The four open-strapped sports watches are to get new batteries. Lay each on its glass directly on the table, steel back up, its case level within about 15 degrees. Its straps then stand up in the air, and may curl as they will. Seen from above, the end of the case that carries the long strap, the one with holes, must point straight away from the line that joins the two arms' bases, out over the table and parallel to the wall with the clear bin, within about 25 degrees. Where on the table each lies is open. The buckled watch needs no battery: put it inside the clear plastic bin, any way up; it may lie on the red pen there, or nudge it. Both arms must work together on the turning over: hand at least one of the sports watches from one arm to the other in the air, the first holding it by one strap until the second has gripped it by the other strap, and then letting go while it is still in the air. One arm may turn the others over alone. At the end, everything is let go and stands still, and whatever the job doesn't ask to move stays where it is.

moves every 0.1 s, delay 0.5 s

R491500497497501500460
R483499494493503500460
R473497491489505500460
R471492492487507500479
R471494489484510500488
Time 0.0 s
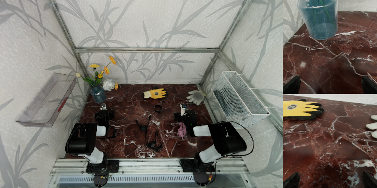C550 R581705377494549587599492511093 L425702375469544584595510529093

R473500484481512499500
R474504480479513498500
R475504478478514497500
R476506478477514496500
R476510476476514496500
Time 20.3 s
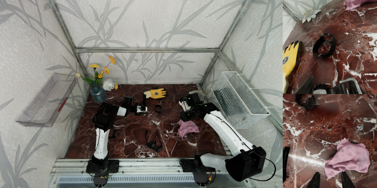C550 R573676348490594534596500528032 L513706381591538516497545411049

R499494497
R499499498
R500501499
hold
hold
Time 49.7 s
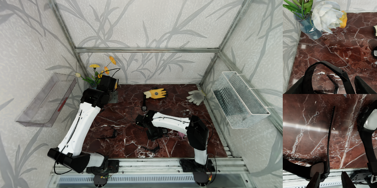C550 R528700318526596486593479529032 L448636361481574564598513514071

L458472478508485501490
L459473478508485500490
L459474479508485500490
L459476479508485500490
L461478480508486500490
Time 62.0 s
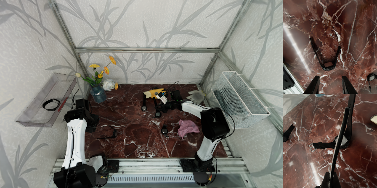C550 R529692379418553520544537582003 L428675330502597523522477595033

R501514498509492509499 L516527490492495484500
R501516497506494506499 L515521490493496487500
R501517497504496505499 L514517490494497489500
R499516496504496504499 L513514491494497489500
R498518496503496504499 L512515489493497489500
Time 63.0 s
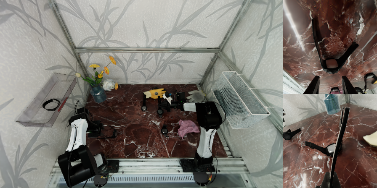C550 R536697387405527516523527593003 L434694328531594515501484599033

R499514495502497503499 L511508488494499493500
R499511495502497503499 L511505488495499494500
R499509495502497503499 L510504488495500495500
R499509495502497503499 L510504487495500495500
R499510494502497503499 L509503487495500495500
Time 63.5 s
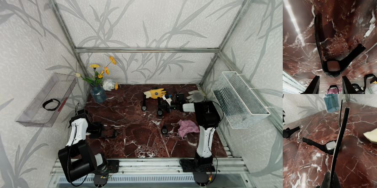C550 R535701387405527516523527594003 L436698328537592512497488599033

R500509495502498503499 L509503487495500495500
R500504497502498502540 L508502489495500496500
R500499500502499501540 L507501491496500497500
R500498502501500500534 L504500494497500498500
R500499502501500500510 L503500496
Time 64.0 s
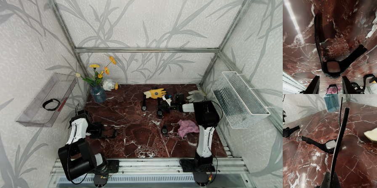C550 R535702387405526515522527594003 L436699328539591512496489599033

R500499502500501500505 L501500498
R500500502
hold
hold
hold
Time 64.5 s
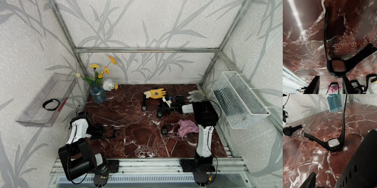C550 R535704385404524513519526595047 L438700325542590509495493600033

hold
hold
hold
hold
R512499499 L504512499501497500500
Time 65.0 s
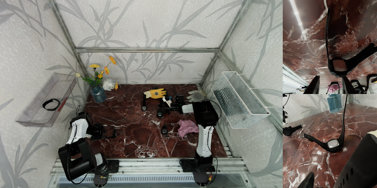C550 R535704386404523513519525595049 L438700325542590508495493600033

R524496497 L507523498502494499500
R533491493 L508533500502495499500
R534483488 L506534508505496501500
R526471480503498500500 L502526515506498502500
R519459475505499499500 L499520516506498503500
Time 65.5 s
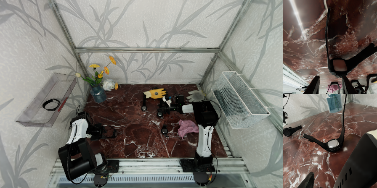C550 R535704386404523514520526595049 L438700324542590508495494600033

R510455469505499499500 L497510516506499502500
R505458464502500499500 L497504513506499502500
R494468462501497501500 L498501509504499501500
R487474462500494504500 L499500506
R488483473500494504500 L499500505
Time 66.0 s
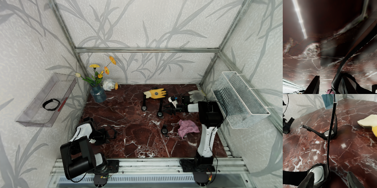C550 R548704384405527517525529592049 L442712321544589507490497600033

R490487482500495503500 L499500505
R493488489501496503500 L499500504502500501467
R494489490501496502500 L500500502501500500467
R494489490501496502500 L500500501500501500487
R494488491501496502500
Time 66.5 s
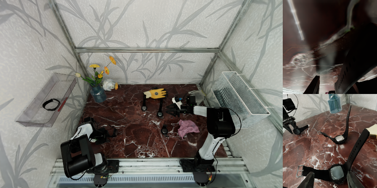C550 R550692373405526518525525593049 L442714323543590510489494599033

R495489493502497502500
R497492496502498502500
R499496498 L500488500
L500478500
L499478500
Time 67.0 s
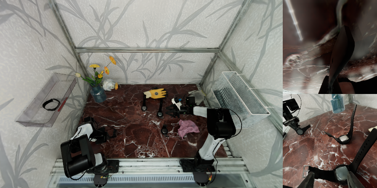C550 R549691371405526516523527594049 L442714325543590512489492599003

L498474501
L500476498
L500475498
L499477499
L499480498
